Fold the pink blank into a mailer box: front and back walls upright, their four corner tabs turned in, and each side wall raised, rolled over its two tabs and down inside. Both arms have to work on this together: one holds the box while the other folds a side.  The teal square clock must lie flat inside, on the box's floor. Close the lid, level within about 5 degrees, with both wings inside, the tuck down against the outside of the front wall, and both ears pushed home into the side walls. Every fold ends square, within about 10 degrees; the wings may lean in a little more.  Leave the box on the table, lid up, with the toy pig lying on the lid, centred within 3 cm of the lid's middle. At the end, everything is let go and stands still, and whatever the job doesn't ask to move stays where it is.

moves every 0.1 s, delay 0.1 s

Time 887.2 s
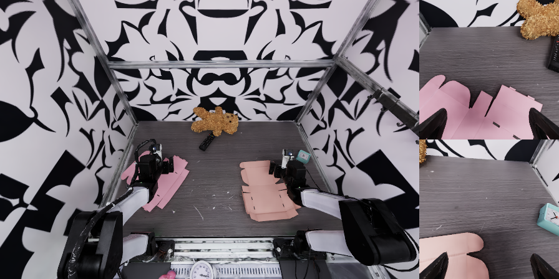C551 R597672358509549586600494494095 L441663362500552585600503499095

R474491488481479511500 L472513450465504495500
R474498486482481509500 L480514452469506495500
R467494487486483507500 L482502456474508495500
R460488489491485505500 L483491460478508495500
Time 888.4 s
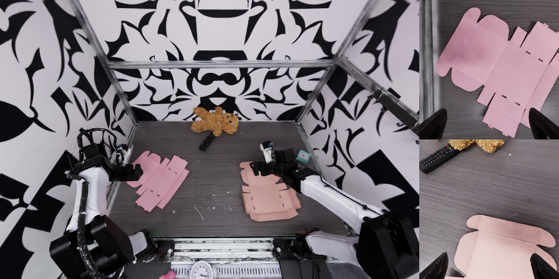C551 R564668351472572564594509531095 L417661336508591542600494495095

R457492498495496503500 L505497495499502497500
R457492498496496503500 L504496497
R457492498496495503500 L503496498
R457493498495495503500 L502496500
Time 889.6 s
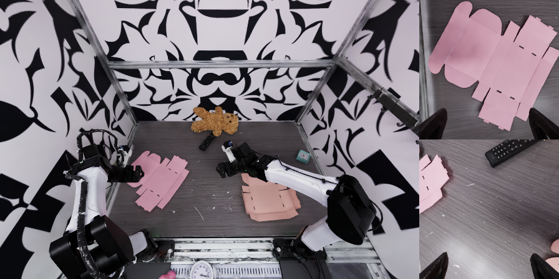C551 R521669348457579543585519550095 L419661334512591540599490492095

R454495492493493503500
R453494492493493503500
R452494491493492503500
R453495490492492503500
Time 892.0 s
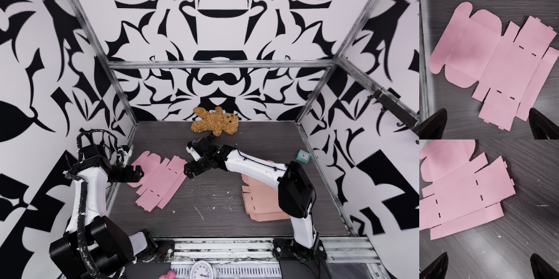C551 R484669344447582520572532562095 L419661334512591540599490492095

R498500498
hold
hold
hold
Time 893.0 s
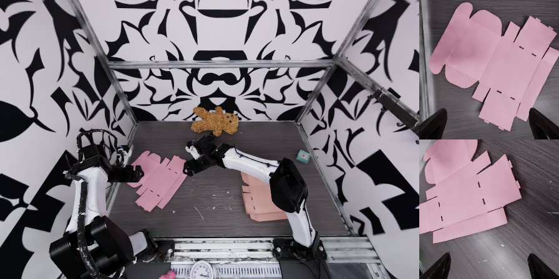C551 R481677350440579511568543559086 L419661334512591540599491492095

R479503532497492519494
R479503532497491520494
R479505532497490520494
R481504530498491519494
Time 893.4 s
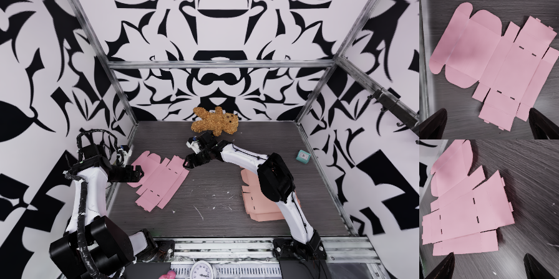C551 R475682360427569503557558558078 L419661334512591540599491492095

R483509530497491519494
R484511529496490520494
R485505525497491518494
R491511513498494512494
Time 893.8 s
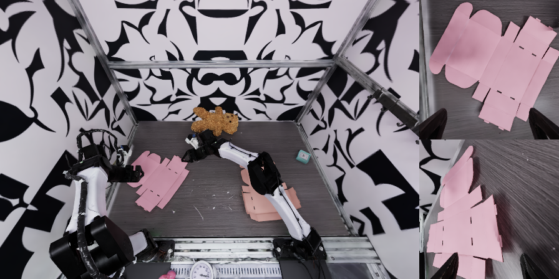C551 R471688369418558496545568558070 L419661334512591540599491492095

R495515502499496507494
R497512499500497504494
R494512491500498503494
R493511485499499502494
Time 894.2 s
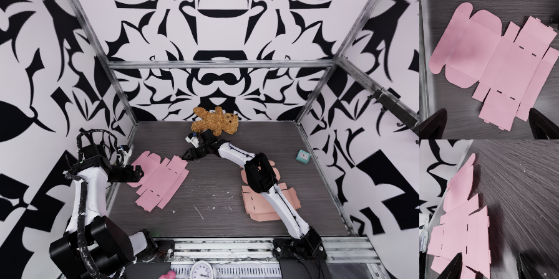C551 R469691373414551494538571559061 L419661334512591540599491492095

R492511482499499501494
R492511478498499498494
R493510477497499497494
R495510478496500496494
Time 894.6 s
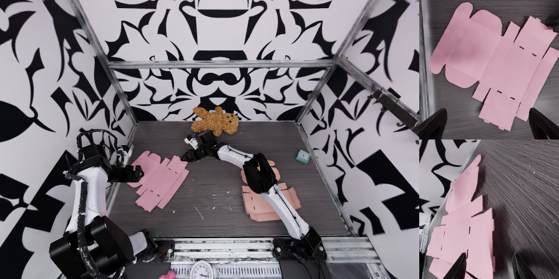C551 R466691370412547493534571561051 L419661334512591540599491492095

R498509481496501496494
R499509483496501495494
R500508485497501495494
R501508487497501495494
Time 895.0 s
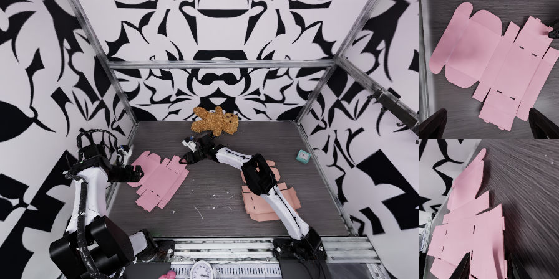C551 R464692367412547493533572561043 L419661334512591540599491492095

R503507489497501496494
R504507491497501496494
R505507492497501496494
R505506492498501496494
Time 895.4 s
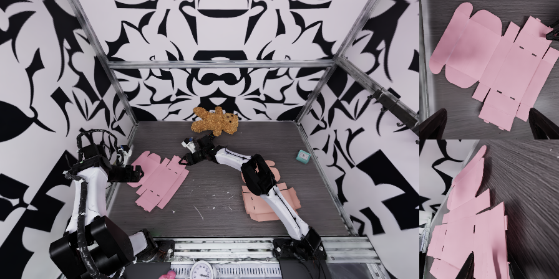C551 R464693366412547493534572560034 L419661334512591540599491492095

R504506494498501496494
R503505495498501497494
R502504498499500498494
R502503498499500498494
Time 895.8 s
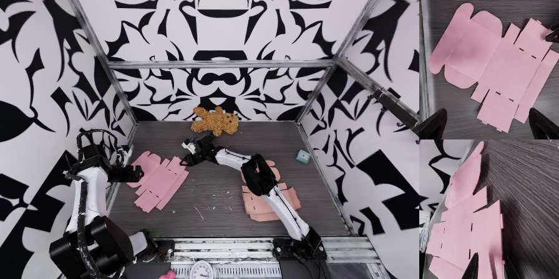C551 R465694365413549493536572559025 L419661334512591540599491492095

R501502498499500499494
R501501499499500499494
R501501499500500499494
R500500499500500500494
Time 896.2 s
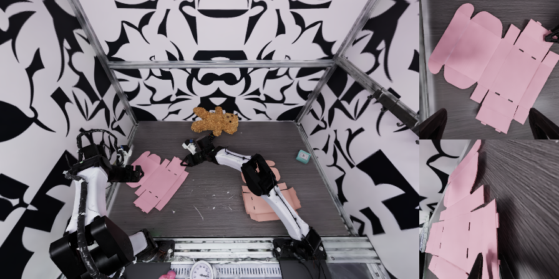C551 R465694365414550492537572558016 L419661334512591540599491492095

R500499500500500500494
R499498500500500501495
R499497500501500501495
R499496502501500501495
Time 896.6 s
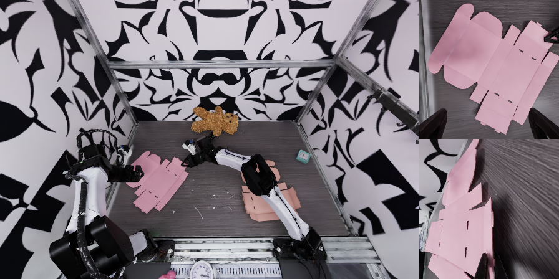C551 R465695364414551492538573558007 L419661334512591540599491492095

R500498502501500501495
R502501505
R502501505
R501501505
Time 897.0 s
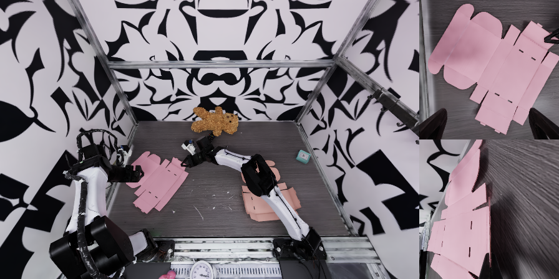C551 R464694363414550491537573558001 L419661334512591540599491492095

R501501504501500500507
R500501503
R500501503
R499500502
R510501495501505501500 L512507505497501494488
R520501487501509500500 L524513509495502487488
R530501480501514500500 L535519513492503481481
R532501479500516499500 L543521515492503477487
R531500481500518500500 L545519515492503476481
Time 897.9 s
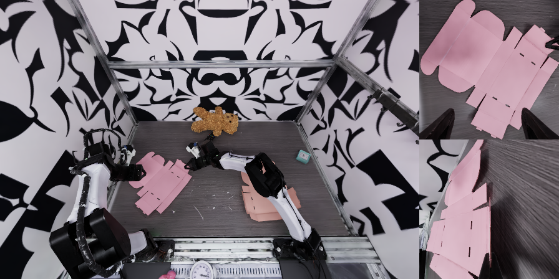C551 R471694358414550498541572556002 L424665336520591535598482492075

R529500481500518500500 L546517514492502475488
R528500479500518501500 L546517515492502475482
R527500477499518501500 L547516515492502474488
R527500475499519501500 L547515516492502474481
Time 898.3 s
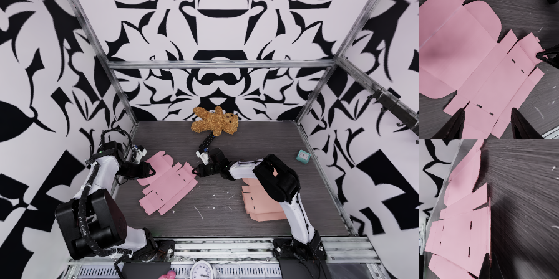C551 R483694350415551515551571548002 L437672341542587525591459492048

R527500475499519500500 L547515516492502474487
R528500475499519500500 L535509511495501480493
R529500475499520500500 L523503506497501486500
R531500476499521501500 L514497502499500491500
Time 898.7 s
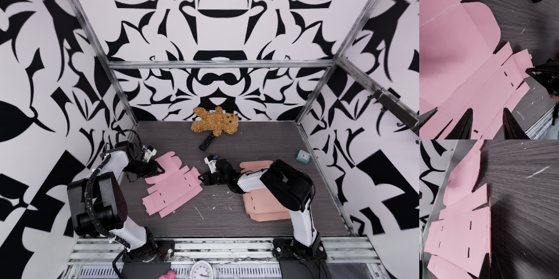C551 R492694341419551530559570539002 L446676345556580520583444494036

R533500477499522501500 L511498499498500493500
R533499479499523501500 L510499499498500494500
R534499480499524501500 L509499498498501494500
R533499481499525501500 L508500498498501495500
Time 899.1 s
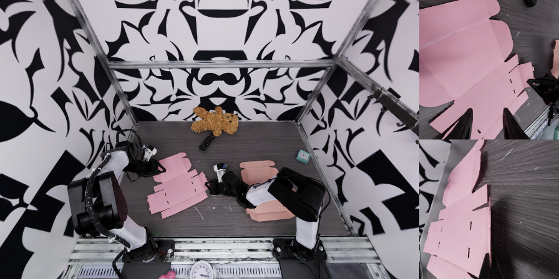C551 R501694332427551545566570528002 L447675345559578521581441494036

R533499482500525502500 L506501497498501497500
R525499490500520502500 L505501497498501498500
R523498492500519502500 L503500497
R522499492500518501500 L501501497
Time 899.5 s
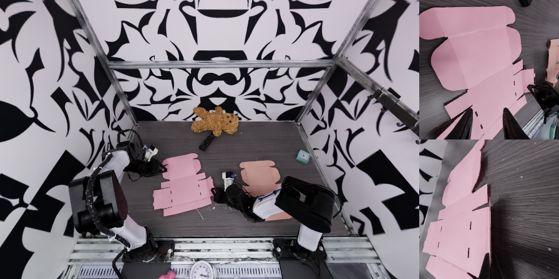C551 R507694327435551556570570518002 L448675345561577520579439493036

R523499489500517501500 L500501498
R519498493500513501500
R517498495500512501500
R515498495500511501500
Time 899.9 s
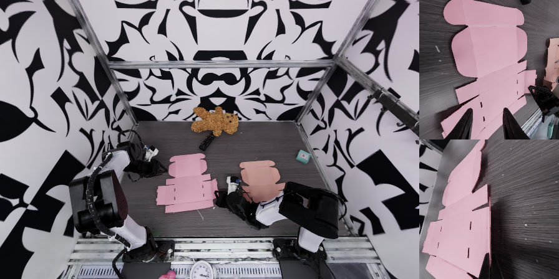C551 R511694323442551564571569510002 L449675344561577519579438494036

R514498494500511501500
R514498494500511501500
R514498494500510501500
R514498494500510501500
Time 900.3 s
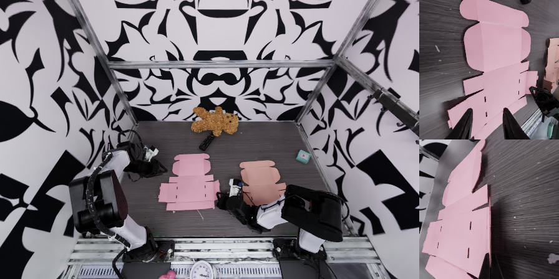C551 R514694321447551568572569504001 L449675344561577519579438494036

R513498495500509501500
R511498497500507501500
R509498499500505501500
R508498500500504501500
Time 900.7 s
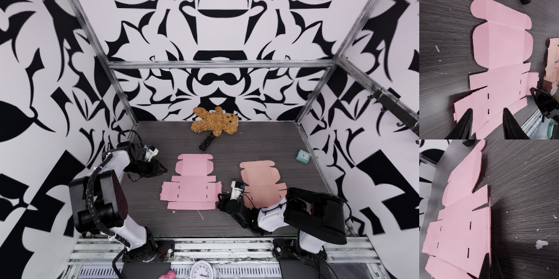C551 R515694320451551571572569501001 L449675344561577519579438494036

R507498500500504501500
R507498500500504501500
R507498500500503501500
R505498500
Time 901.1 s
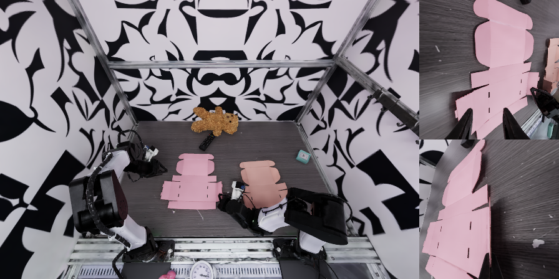C551 R516694320452551571572569499001 L449675344561577519579438494036

R502498500
R500498500
R499497500
R499498500
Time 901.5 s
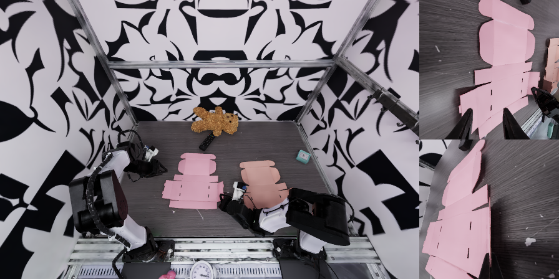C551 R518694320453551572572569498001 L449675344561577519579438494036

R498498500
R498498500
R498498500
R498498500
R498498500
R498498500
R498498500 L505513504499501497500
R498498500 L511526509498502494500
R498498500 L513529510498502493500
R498498501 L517532511499502491500
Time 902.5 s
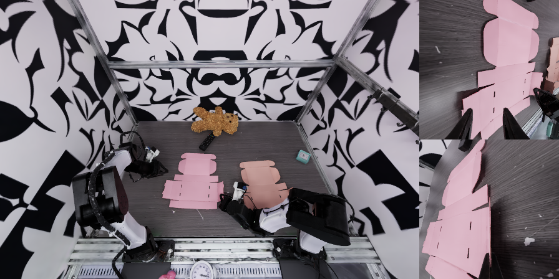C551 R518694320453551572572569498001 L449680345563576516578437495036

R498498501 L519531512501501490500
R498498501 L517526509501500490500
R498498501 L514520504500500492500
R499498501 L511511502501499494500
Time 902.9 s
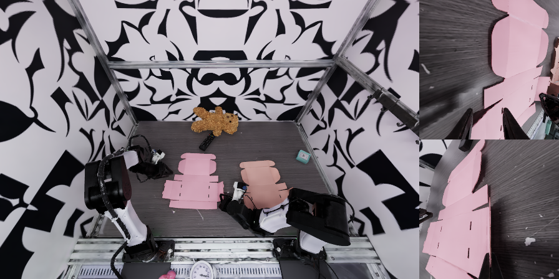C551 R518694320453551572572569498001 L453690349567573513574433494036

R499499500 L510509501501499496500
L510511498500499496500
L509510496499499496500
L507506496499499496500
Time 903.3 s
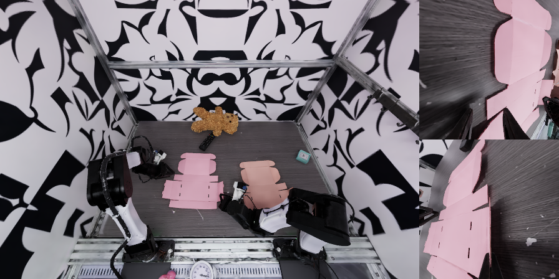C551 R517693320453551572572570498001 L454693350568571515573432492036

L506505495498499497500
L506505494498499497500
L512505493497499497500
L517505493497499497500
